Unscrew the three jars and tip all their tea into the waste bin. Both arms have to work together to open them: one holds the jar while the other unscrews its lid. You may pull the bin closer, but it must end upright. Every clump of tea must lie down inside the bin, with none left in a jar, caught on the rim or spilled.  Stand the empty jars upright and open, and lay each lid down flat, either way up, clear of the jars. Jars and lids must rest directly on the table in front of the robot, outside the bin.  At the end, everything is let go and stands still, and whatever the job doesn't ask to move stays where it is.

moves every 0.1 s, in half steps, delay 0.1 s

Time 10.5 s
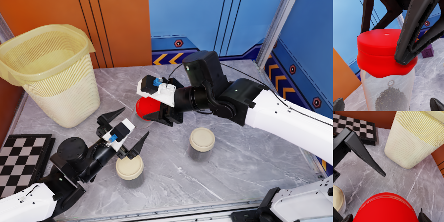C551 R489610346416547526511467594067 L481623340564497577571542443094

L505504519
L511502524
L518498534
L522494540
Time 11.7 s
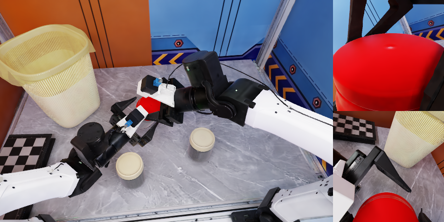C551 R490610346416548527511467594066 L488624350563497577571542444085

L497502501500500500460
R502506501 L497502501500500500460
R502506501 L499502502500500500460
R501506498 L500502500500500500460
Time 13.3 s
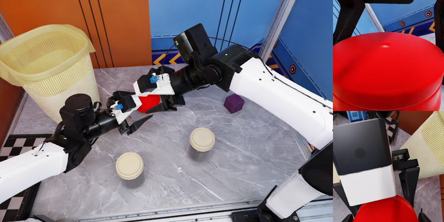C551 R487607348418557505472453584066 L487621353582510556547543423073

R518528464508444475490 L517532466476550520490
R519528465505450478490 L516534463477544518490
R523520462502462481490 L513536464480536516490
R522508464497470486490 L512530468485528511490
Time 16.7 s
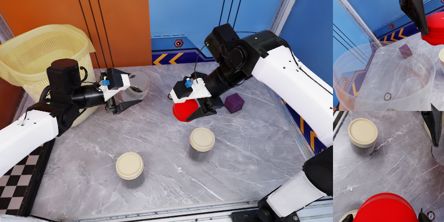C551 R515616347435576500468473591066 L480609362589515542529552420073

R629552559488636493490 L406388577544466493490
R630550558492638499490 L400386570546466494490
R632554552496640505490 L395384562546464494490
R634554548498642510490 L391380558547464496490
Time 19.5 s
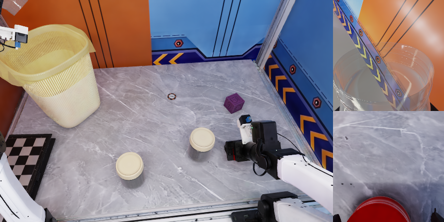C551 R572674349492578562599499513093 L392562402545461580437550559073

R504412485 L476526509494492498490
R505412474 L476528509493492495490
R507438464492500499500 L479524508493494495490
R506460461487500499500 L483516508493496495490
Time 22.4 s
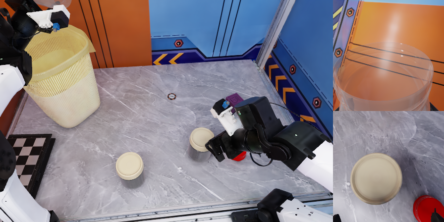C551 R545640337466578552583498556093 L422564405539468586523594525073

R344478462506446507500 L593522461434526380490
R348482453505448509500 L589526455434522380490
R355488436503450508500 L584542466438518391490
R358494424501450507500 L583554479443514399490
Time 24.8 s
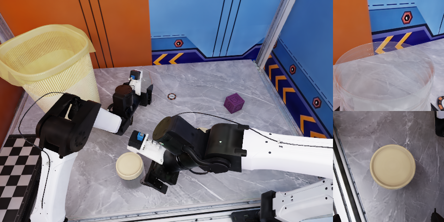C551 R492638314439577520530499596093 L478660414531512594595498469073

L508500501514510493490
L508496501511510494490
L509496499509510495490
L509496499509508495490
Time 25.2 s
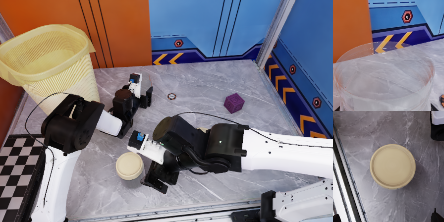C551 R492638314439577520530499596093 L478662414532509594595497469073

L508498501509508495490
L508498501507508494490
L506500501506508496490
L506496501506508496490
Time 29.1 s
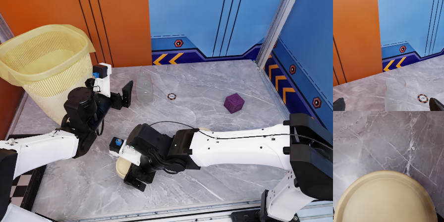C551 R477657322443580519530498595093 L460621379531500595595501469092

R475478509502500510500 L378512394508474547500
R477478508502500510500 L381526392508472551500
R477478508502500510500 L397536400507474551500
R477478508502500510500 L413542408503476549500
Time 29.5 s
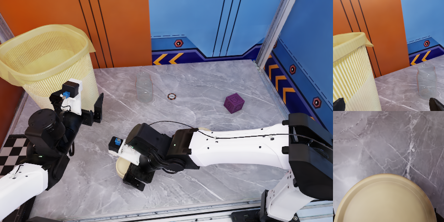C551 R477657322443580519530498595093 L442618364518496598597518483092

R479480508503500508500 L442542432500482541500
R487488505502500505500 L463542449497490533500
R494496504 L485538474493496521500
L495534487492500514500
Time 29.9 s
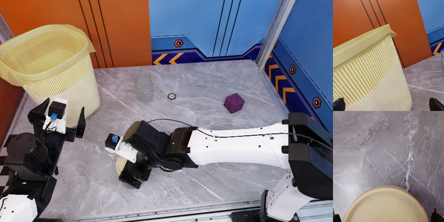C551 R474654323440577520530499595093 L428620351505493600593537498092

L505528493492502508500
L505524493493504506500
L505524493494502504500
L505522493494502504500
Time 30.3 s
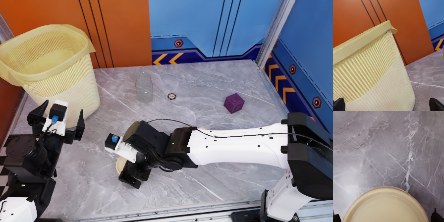C551 R474654323440577520530498596093 L428621350504494600592540498092

L502518494495502502500
L503510497
L503504499
hold
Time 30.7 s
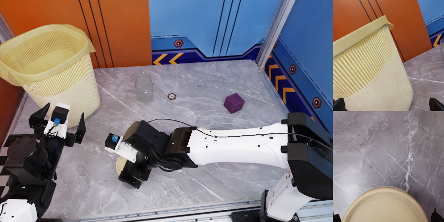C551 R474654323440577520530498595093 L428624350505497600591541496092

hold
hold
hold
R501500498500500500460
R500500500500500500460
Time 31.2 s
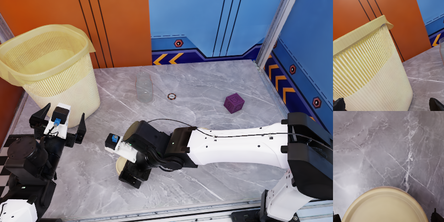C551 R474654323440577520530498596089 L429624350506497600591541496092

R502500501500500500460
R502500501500502500460
R502500501500502500460
R502488501
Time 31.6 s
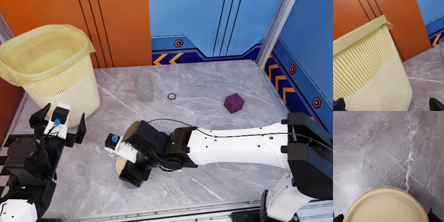C551 R474654323440577520529498596085 L429624350506497600591541496092

R502478501
R505448513503498503490
R509420525507494509490
R517380551516486520490
R522342566525480533490
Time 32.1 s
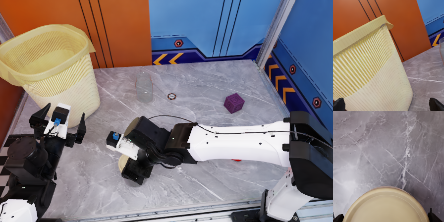C551 R476653325443580519529498596085 L429624350506497600591541496092

R531310576538472543490 L514500497500506500500
R537298577549464549490 L529500497500510500500
R540312565554462547490 L567500492500524500500
R539332551554462541490 L597500487500534500500
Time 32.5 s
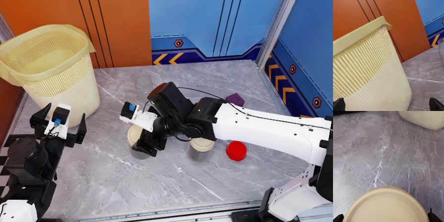C551 R483636338433571524525491596085 L429624349507497600591541495092

R523362527549466534490 L627502474500546500500
R511380511541468531490 L644502464499552502500
R495400496532474527490 L648504450499556502500
R489410491525480524490 L646502443499556502500
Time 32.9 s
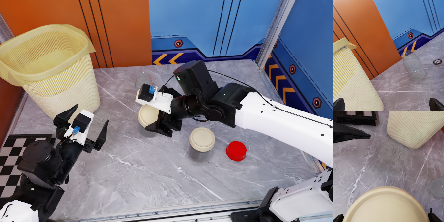C551 R491623347424559527515476596085 L452624345535496594586542470092

R485416489520486524490 L627502452499546502500
R486418492520490524490 L615500464500540500500
R488420493518492523490 L586494491500526500500
R489420495518492523490 L564482512503516497500
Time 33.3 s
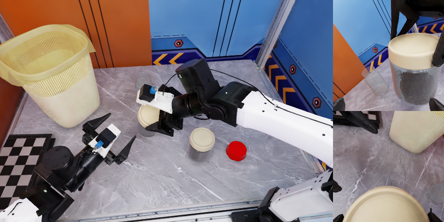C551 R491622347422558525511474596085 L471625337558498582575542448092

R489426495517494520490 L541460522509506493500
R489442500513496516490 L530448522515502491500
R490470502509498510490 L518446514515502489500
R495496502 L514454508513500490500
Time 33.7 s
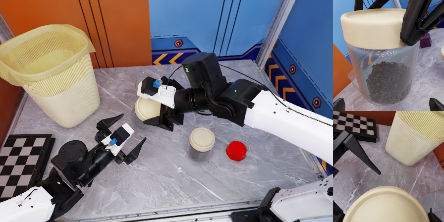C551 R490611346416548526511468594085 L479629339563503578570541442092

R497512501 L508460506510500491500
R500516500 L508464506509500493500
R502516501 L508468506507500494500
R502516501 L507470505506500496500
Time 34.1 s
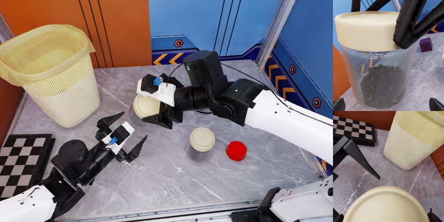C551 R489610346415546527511466593085 L480627340563501578570542443092

R502516501 L506474502506500496500
R502516501 L504484502
R501514503 L502494501
R502514501
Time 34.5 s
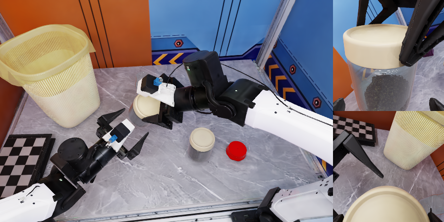C551 R489610346415546527511466594085 L481624340563497577571542443092

R501510503
R501510503
R501506503
R499506502
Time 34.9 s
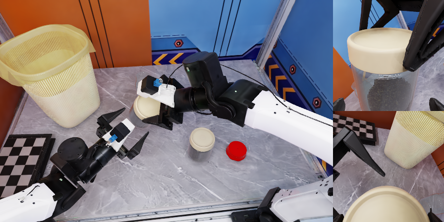C551 R489611346416547526511467594085 L481624340564497577571542443092

R499506502
R499506502
hold
hold
hold
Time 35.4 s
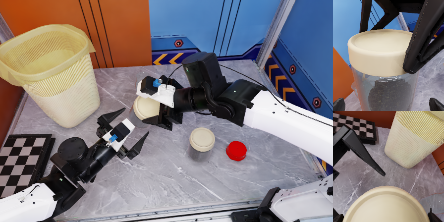C551 R489611346416548526511467594085 L481624340564497577571542443092

hold
L500500504
L500500511498498499500
L507498520
L513496525
L521494533
L525490539500500496500
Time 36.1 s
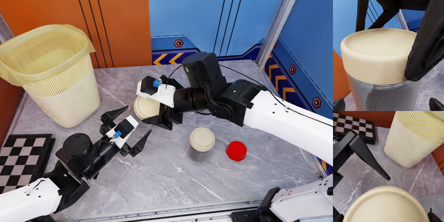C551 R489611346416548527511467594085 L483624343563499577570542443092

L526488537
L523488532
L517490522
L513492516
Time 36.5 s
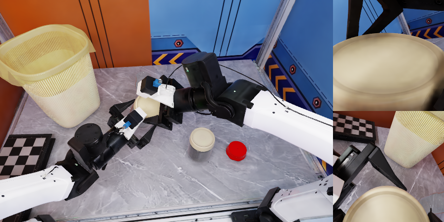C551 R489611346416548527511467594085 L487624349563499577570542442092

L505494509
L501494503
L497496501
hold
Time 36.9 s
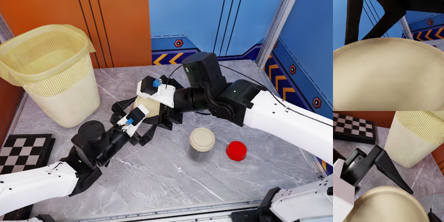C551 R489611346416548527511467594085 L488623351563498577571542443092

hold
L500498500499500497460
L500500500499500497460
L497498501501500498460
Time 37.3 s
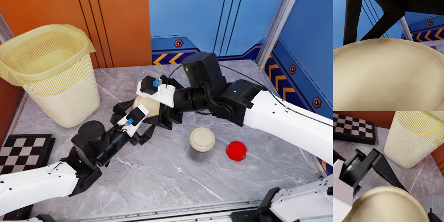C551 R489611346416547527511467594085 L489623350564498577571541443083

L497498501501500498460
L500500500501500498460
R501502498499496497490 L501500498498504499490
R501502498502492496490 L501500498497508501490
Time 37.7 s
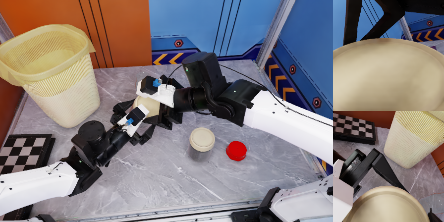C551 R489611346416547527511467594085 L489623350564498577571541443083

R502502496506480492490 L501500498494516504490
R501500494509470489490 L502500496492524508490
R502498490513456484490 L504498495488532512490
R504498485517448481490 L508498491487540514490
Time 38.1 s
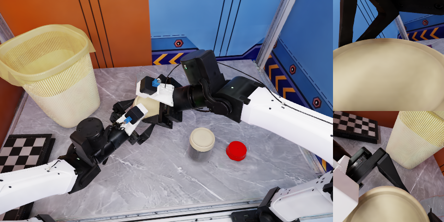C551 R489612347416549524506466594085 L488624351567500575568541439083

R507500479518440479490 L511500485484546517490
R508506475518438477490 L513508480483550519490
R510510472518436477490 L513512475481552520490
R514514467517434475490 L515516470481556520490
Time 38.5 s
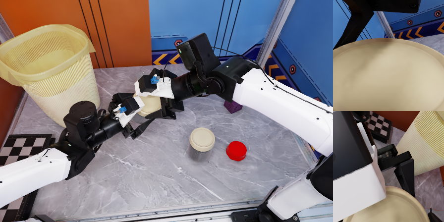C551 R487610349416554510484458589085 L488622353577508563555541427083

R517518466515436474490 L518520468479556519490
R518520464514436473490 L519522465479556519490
R521518461509442478490 L518524462480552517490
R524514460504450480490 L517524460481548514490
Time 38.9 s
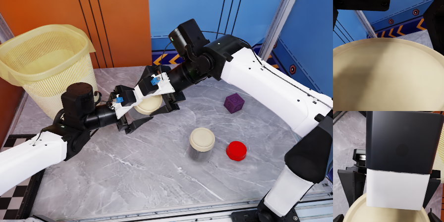C551 R486609349422563494455451574085 L488622354588519544535539415083

R524506458500462485490 L514522458485538511490
R524500458494474489490 L512512462491530507490
R522498464491484492490 L512498466497526501490
R519496465486488492490 L510492476502518501490
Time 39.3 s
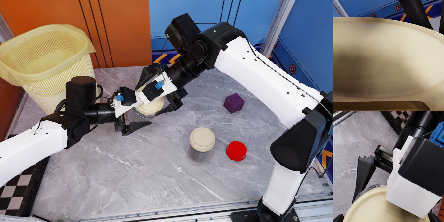C551 R487608347428568487441449562085 L489626352591527531522532408083

R515498470485492494490 L510490482503514499490
R512502472483494493490 L508492486503512499490
R509506473483494495490 L505494489503508499490
R509506473483496495490 L504494491503506499490
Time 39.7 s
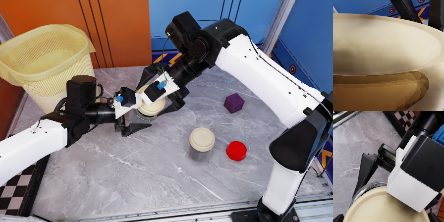C551 R488607346429569486439449560085 L490625350592527527518532407083

R508506475485496496490 L502494494
R507508475485496496490 L502494496
R508506477485496496490 L503494499
R506506481486498496490 L502494501
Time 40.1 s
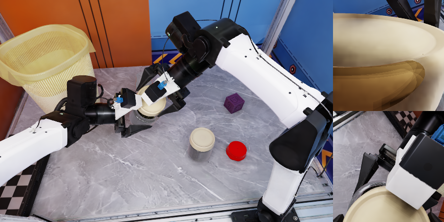C551 R489607345429569485438450560085 L490626349593527525515532407083

R506506487488498497490 L501494503
R504504491493498497490 L501494503
R502504494 L501494503
L499494502
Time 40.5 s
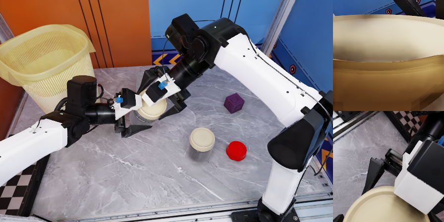C551 R489608343430569480437454562085 L490625349593527524515532407083

L499494502
L498494504
L499494502
R509500504 L499494502
R517500505 L499496502
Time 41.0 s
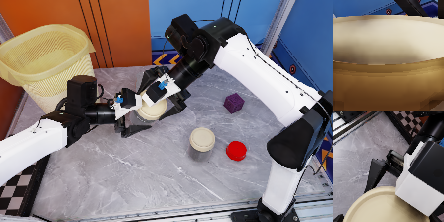C551 R489608342431569479436455562085 L490625349593527524515533407083

R533510519500512496490 L493486512505496498490
R547520533497522492490 L489476521508494497490
R559544560489546485490 L473452543518488494490
R565558582485568478490 L461428561527482492490
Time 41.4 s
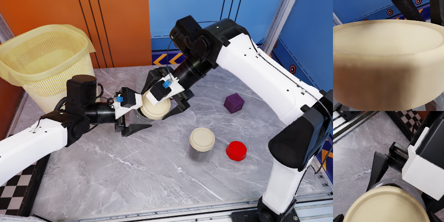C551 R493609345430568480439456566085 L490625350593527526517533407083

R564588610478596471490 L443392582541476489490
R564614636472616464490 L437362591553476488490
R571636654468634462490 L433332585566478487490
R579644666469646465490 L441308573575486487490
